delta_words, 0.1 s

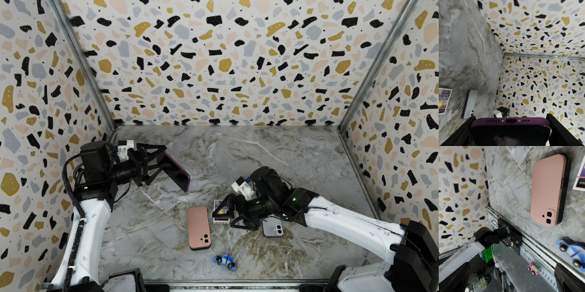R 29 703 314, -81 58 -4, 58 81 2, 92. L -169 584 453, 74 24 62, 18 -97 17, 71. Camera 889, 1 76 65, 100 -1 0

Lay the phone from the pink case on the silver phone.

R left 1 up 31 near 7 tipaway 1 ccw 1 tipleft 13 open 1 L right 33 near 10 cw 6 close 16
